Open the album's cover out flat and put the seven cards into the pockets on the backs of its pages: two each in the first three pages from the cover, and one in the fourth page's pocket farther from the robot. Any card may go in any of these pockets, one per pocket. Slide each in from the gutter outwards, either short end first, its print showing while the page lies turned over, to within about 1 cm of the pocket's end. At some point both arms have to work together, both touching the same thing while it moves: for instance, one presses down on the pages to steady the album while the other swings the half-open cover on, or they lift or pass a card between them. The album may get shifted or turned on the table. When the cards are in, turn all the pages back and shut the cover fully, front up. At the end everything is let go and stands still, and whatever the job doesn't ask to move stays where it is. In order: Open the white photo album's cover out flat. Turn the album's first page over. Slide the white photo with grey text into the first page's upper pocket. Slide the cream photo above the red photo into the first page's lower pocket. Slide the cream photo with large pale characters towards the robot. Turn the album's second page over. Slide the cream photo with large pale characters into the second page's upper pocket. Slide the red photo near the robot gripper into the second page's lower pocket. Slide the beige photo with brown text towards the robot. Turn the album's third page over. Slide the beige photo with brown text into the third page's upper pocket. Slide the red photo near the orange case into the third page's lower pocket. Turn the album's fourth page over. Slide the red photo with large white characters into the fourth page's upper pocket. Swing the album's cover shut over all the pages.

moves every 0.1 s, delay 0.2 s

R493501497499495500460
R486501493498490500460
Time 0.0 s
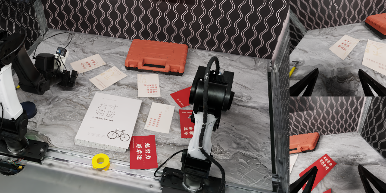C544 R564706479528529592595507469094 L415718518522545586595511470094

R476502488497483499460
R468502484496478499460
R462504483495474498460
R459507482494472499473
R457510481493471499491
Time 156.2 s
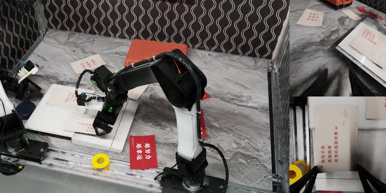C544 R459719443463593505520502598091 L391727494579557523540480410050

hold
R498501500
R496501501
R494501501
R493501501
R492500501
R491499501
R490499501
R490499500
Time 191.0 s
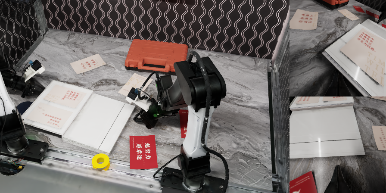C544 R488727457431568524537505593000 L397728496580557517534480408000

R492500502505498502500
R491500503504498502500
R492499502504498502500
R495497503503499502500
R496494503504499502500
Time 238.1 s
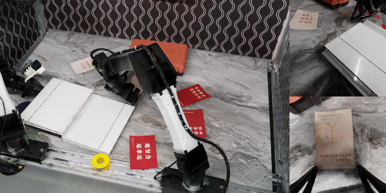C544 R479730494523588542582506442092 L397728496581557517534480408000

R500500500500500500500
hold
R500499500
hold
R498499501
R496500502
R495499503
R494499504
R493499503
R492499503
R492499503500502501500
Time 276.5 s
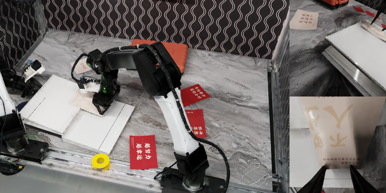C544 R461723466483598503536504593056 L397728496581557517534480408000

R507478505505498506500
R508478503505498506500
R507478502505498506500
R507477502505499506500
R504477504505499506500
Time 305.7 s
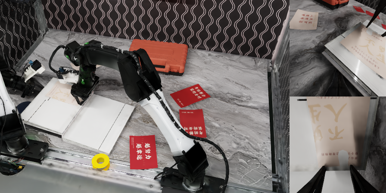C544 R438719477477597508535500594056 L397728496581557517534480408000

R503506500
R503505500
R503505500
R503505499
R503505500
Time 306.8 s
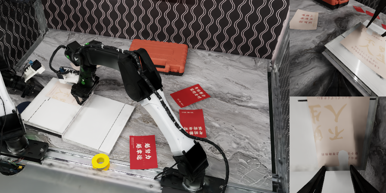C544 R438719477476597508535500594056 L397728496581557517534480408000

hold
R499499500
R497499501
R496499501
R495499502
R493501503
R493504503
R494509502
R494510501
R495508501
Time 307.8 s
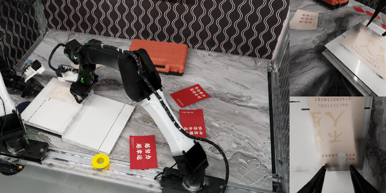C544 R437718478476597509535500593056 L397728496581557517534480408000

R496507501
R497509501
R497510500
R500500500500500500500
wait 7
R500498500500500500537
R500495500500500500537
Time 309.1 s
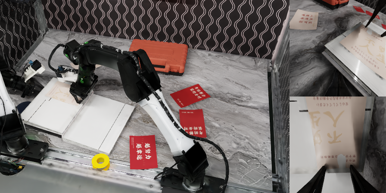C544 R436719478476597509535500593056 L397728496581557517534480408000

R501489499500500502521
R501483499501500503500
R502471498502501507500
R503458498503502511500
R504444498504508512500
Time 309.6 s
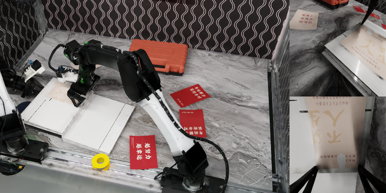C544 R437719477476597508535501594092 L397728496581557517534480408000

R504435503505514511500
R502447504505513509500
R515468498503513506500
R530486492502513503500
R539494490501514502500
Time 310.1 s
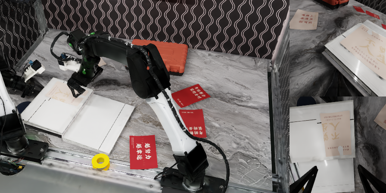C544 R439703476467593514544502590093 L397728496581557517534480408000

R539490496504514503500 L496501502
R535487500507514505500 L493503503
R536489499507514506500 L489504505
R523489503507510505500 L491504504
R522489504507510505500 L485501506
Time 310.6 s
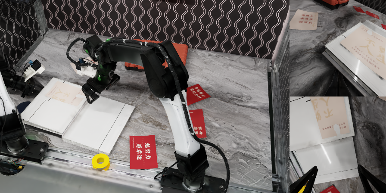C544 R458707467471595515557505582093 L396728496581556516533479408000

R524491503507511505500 L481498507
R535495496506513504500 L475497509
R526491501506511503500 L481499504
R525490503507512504500 L487489500
R526492503507512504500 L492479497499502502500
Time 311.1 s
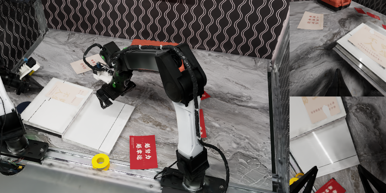C544 R471709463471594519567505574093 L390726500581555519535481408000

R537497496505514503500 L490469500499502502500
R527493501505512502500 L490473500500501503500
R526493502506512503500 L496471505501501504500
R528495501506513503500 L503472508500502506500
R538499495505515502500 L506468514500502507500
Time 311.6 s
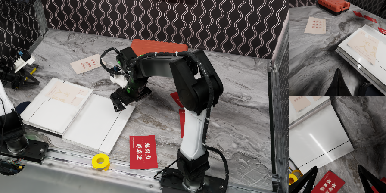C544 R482709460472593525575505565093 L388718501582555518534479408000

R529495500505513502500 L504475513500501506500
R526494501506512502500 L511485518499500508500
R528496500506513502500 L518495522498499510500
R537500496505515502500 L525497532500500512500
R530498499505513501500 L516496532503499512500
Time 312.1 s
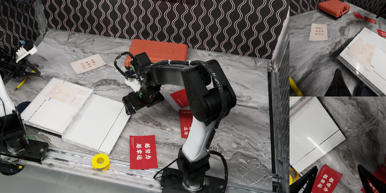C544 R494712455474592529584506554093 L393711505579560514532479407000

R529497500506513501500 L512497537505497512500
R531498499505513501500 L513500539505497513500
R538500495505515501500 L518501544505497515500
R530498498505512501500 L515501538505498512500
R529499497504512501500 L514507539504497512500
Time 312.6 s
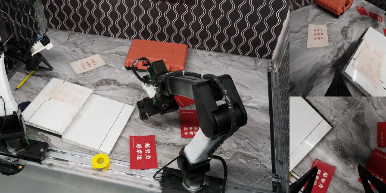C544 R509714451479591535592506539093 L404710515572568512531483406000

R531500496504512501500 L514513540502496512500
R539502493504514501500 L517516545503496514500
R529500495504511500500 L515512538504497512500
R527500494503509500500 L515512538504496512500
R529502493502509500500 L514514540504496512500
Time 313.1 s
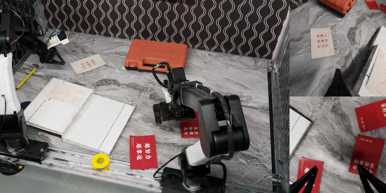C544 R523716448486590541598506520093 L414713525564576510531487406000

R538504489502511500500 L518517546505496513500
R529503491502508500500 L515515538505497511500
R523502492502506500500 L513515535505496510500
R519502493502504500500 L509513534505496509500
R520502493502504500500 L509513536506496509500
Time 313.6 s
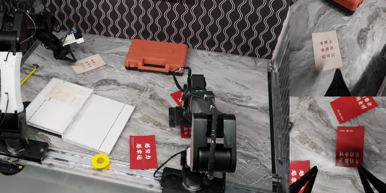C544 R535718444492589544600507505093 L423718534555583509531490406000

R518501495502504500500 L509512533505496508500
R513500497502502500500 L508511527505497507500
R508502498 L505510523505497506500
R506503499502500500500 L501510520505497505500
R504504501 L500511519505497505500
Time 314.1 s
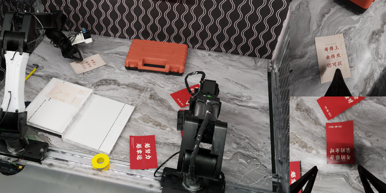C544 R542720441495589545600508497093 L427722542549586511533493406000

R504503504 L500510519505497504500
R504502505503500499500 L501510520506498504500
R505502505503500499500 L502509521506498503500
R505500505503500499500 L501507521506498503500
R504499506503500499500 L501504520506498502500
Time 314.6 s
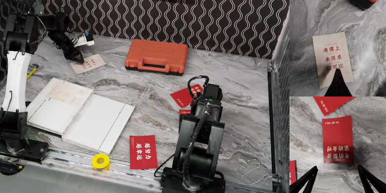C544 R543723440495589545600508496093 L428726542547588510534493406000

R502497506503499499500 L500502518506498502500
R501497506503499499500 L499501517506498502500
R501497505 L499501517506498502500
R501497504 L499501517506498502500
R501497504 L500501514506499502500
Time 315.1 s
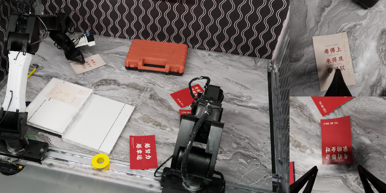C544 R544723440495588546600508495093 L428727544546588511534494406000

R501498503 L500501509504499501500
R501499502 L500501505
R501499501 L500501502
hold
hold
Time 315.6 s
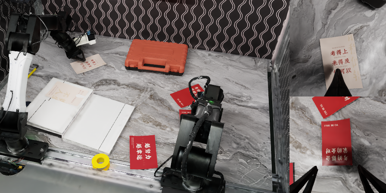C544 R544723441495588548600507497093 L428727547544588516536499407000

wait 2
R500502500
R500505499
R500508498
R500511497
R500511498
R500507499
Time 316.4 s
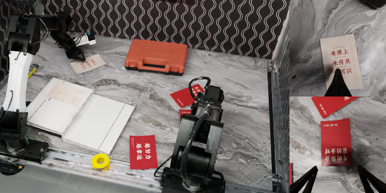C544 R544724441495588548600507496093 L428727547544588516536499407000

R500506500
R500507500
R500509499
R500509499
R500507499
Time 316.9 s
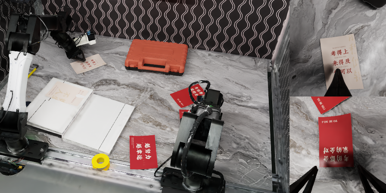C544 R544727440495588548600507496093 L428727547544588516536499407000

R500505500
R500504501
R500505501
R500505500
R500505499
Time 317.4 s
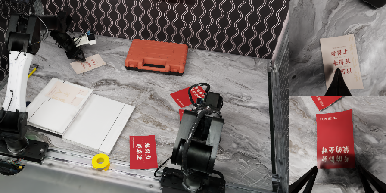C544 R544729440495588548600507496093 L428727547544588516536499407000

R500506499
R499507498
R499507497
R500500500500500500500
R500500500
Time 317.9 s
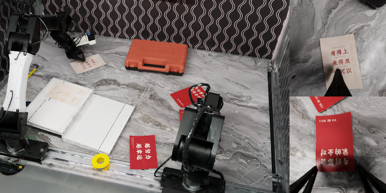C544 R545730442496586550600506497093 L428727547544588516536499407000

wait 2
R497500496498501501500
R493500492497501501500
R492500492496501501500
R491502491496502502500
R493502494497504501500
R494502495497505500500
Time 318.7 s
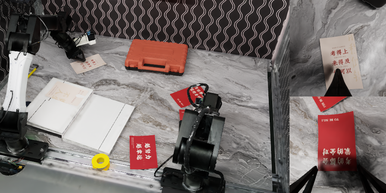C544 R543730441495587549600507498093 L428727547544588516536499407000

R495503495497505500500
R498503495497506499500
R499503495498507498500
R499504495498507497500
R500504495498506497500
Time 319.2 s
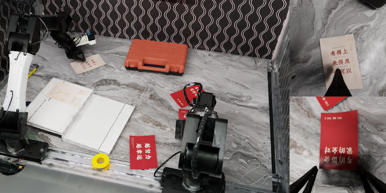C544 R540729441495587548600508496093 L428727547544588516536499407000

R502504496498507496500
R502505496498506496500
R502505496498506495500
R502505496498506496500
R502505496499506496500
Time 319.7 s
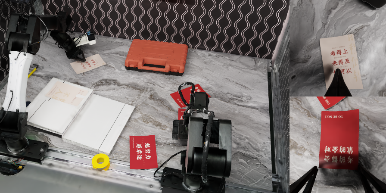C544 R539730440499588548600505493093 L428727547544588516536499407000

R503505497499506496500
R503505497499506496500
R502506497499505496500
R503505497499505497500
R503505497499504497500
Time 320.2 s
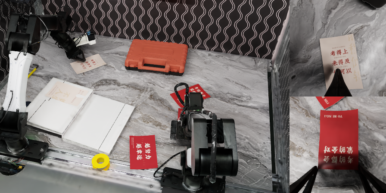C544 R538730440504588548599501490093 L428727547544588516536499407000

R503504496499504498500
R503504496499503498500
R503504496499503499500
R503504496499502499500
R503504495
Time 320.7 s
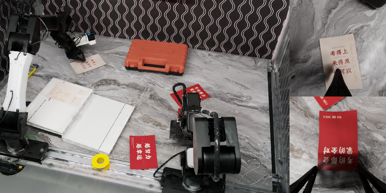C544 R538730441505587549599500488093 L428727547544588516536499407000

R502504495
R502504494
R502505494497501499500
R502504495497501499495
R502504495497501499495
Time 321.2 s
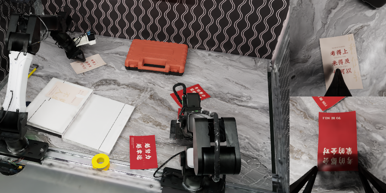C544 R538730441506587549599500487093 L428727547544588516536499407000

R501504495497501499495
R501504495497500499495
R501504495497500499495
R501504495497500499508
R501504495
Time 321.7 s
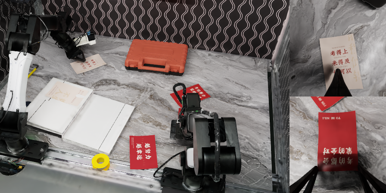C544 R538730441506587549599500486090 L428727547544588516536499407000

R501504495
R501503495
R501503495
R501503496
R501503496
R501503496
R501503496
R501502498499500499500 L502503499500500500540
R500500499501500500500 L504505498500501500540
R500498499 L506507498500501500538
R500496498502500500500 L508506500501501500513
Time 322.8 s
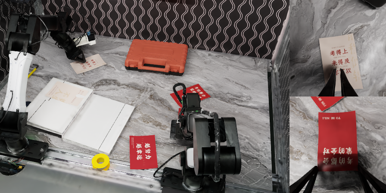C544 R538730441506587549599500486091 L428728546544588515536498407038

R500493498 L508507501502501500507
R500490498502500500500 L506508502
R499485500503499500500 L503508503
R499481503504499500500 L502507504
R498479507505499500500 L502507504
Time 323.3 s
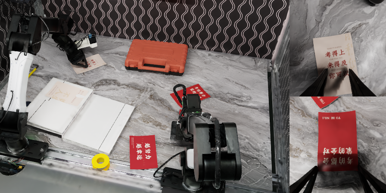C544 R539730439507587548599500485091 L429730545544588514534498406050

R498479511506499500500 L502507503
R498476514507499500500 L502505503
R498474516508499500500 L502505503
R498472517509499501500 L502505503
R498471517510499501500 L502505503
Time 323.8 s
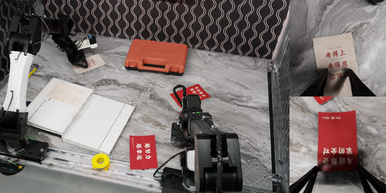C544 R539729436508588546599498486091 L429730545545588515534498406050

R498473517509499501500 L502505502
R498476517509499501500 L501503501
R498478517509499501500 L501503501
R498480516508499501500 L500503500
R498480517508499501500 L499503500
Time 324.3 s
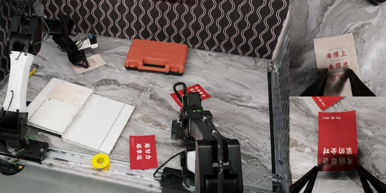C544 R539726436508587548599499486091 L430731546545588516535499406050

R498480517509499501500 L499503499
R498482516508499501500 L499503499
R498488511506499501500 L499502499
R498494507504499501500 L499502499
R498497504 L499502499
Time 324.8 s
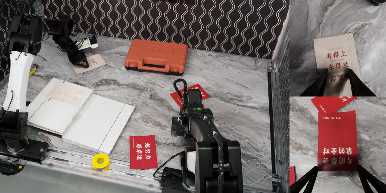C544 R539722439508585553599500486091 L430731546545588516535499406050

R498499502 L499502499
L499502499
L499502499
L499502499
L499502499
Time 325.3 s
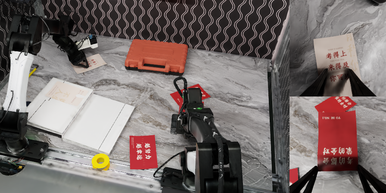C544 R538721441507583555599501486091 L430731546545588516535499406050

L499502499
R493500499499497499500 L502502494499499500500
R485499498498493499500 L505502489499497500500
R473497498497486499500 L509502483499496500500
R467495497496483499500 L511502476498495501500
R462494496495481499500 L513502473498495502500
R460495495495480498500 L512502471497495502500
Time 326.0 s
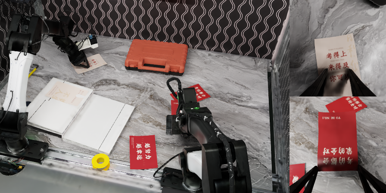C544 R530720441498583555600501502091 L432731545546587520538501408050

R460495494495480498500 L510502472497495502500
R460495495495480498500 L508501473497494502500
R475497497496488498500 L504501478497496502500
R474497497496487498500 L504501477497496503500
R469496497497484498500 L504501476497495503500
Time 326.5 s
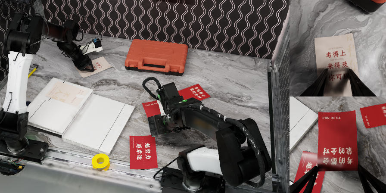C544 R513717440483586548595500532091 L437731538545586522543501410050

R473496497498486498500 L502501477497496503500
R469493499498484499500 L504501475497496502500
R466495498498482498500 L504501475497496502500
R472495499498485499500 L501501477497497502500
R468494498498484499500 L503501475496497503500
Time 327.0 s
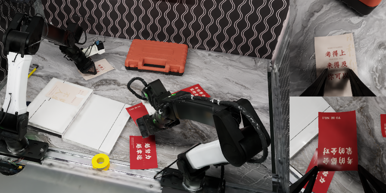C544 R502716439478589541587499550091 L440731534544586525548501412050

R465494498498482499500 L503501474497496503500
R471496497498485498500 L502501476497497503500
R469496497498483498500 L503501474496497503500
R466496496498481498500 L503501475497496503500
R472497497498484498500 L500501476496496503500
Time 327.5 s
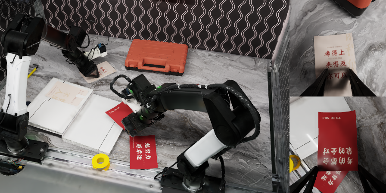C544 R490714439471589534575499567091 L443731529543586526551501414050

R469497496498482498500 L502501474496496502500
R467497495497480497500 L502501474497496502500
R472498495497483497500 L499501476497496502500
R470499493497481497500 L502500475497496503500
R469500491497480496500 L503500475497496503500
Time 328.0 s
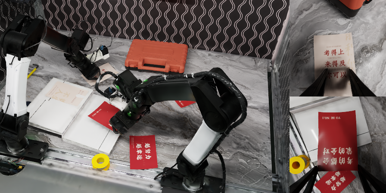C544 R476711439465590526557499582091 L446731523542586528555501416050

R467500491496479495500 L507501473496494503500
R470500491496481495500 L510501474496493502500
R485502491496487496500 L513501479497492502500
R496505491496492496500 L514501482497491502500
R503507491496496496500 L515501484497491502500
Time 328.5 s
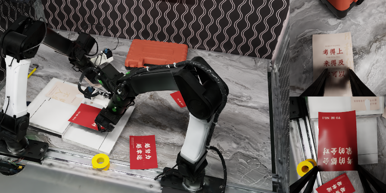C544 R463709439461590518538498592091 L452731518539587530560501420050

R504507492496498496500 L515501486497491502500
R503507493497498497500 L515501488497490502500
R502506493497498497500 L516501490497490501500
R502505494497499497500 L517501491498490501500
R501504496498499498500 L517501491498490501500
